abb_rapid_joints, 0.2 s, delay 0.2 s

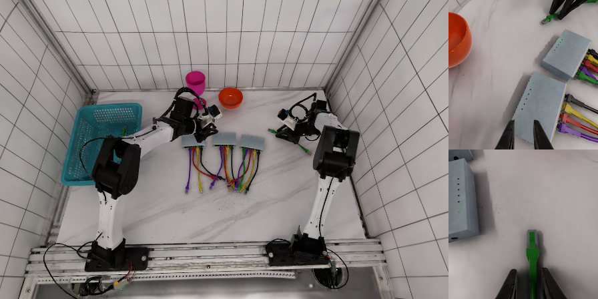R joints -15 136 99 -42 -46 -74, 487 -308 14, 29 66 -69, 90 -44 -5, 23. L joints -27 128 93 -12 31 29, 469 -25 78, 28 -72 -63, -93 -38 1, 16. Camera -81 -39 915, 48 -2 -88, -3 -100 1
T_ROB_R: MoveAbsJ [-14.6,136.4,98.7,-42.2,-45.8,-73.5], vmax, fine, tool0;
T_ROB_R: g_MoveTo 22.9;
T_ROB_L: MoveAbsJ [-26.6,128.3,92.9,-11.7,31.0,28.6], vmax, fine, tool0;
T_ROB_L: g_MoveTo 16.2;

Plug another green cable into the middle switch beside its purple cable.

T_ROB_R: MoveAbsJ [-14.2,135.5,97.1,-39.4,-44.6,-72.5], vmax, fine, tool0;
T_ROB_R: g_MoveTo 23.8;
T_ROB_L: MoveAbsJ [-26.7,128.4,93.4,-12.1,31.0,28.7], vmax, fine, tool0;
T_ROB_L: g_MoveTo 16.5;
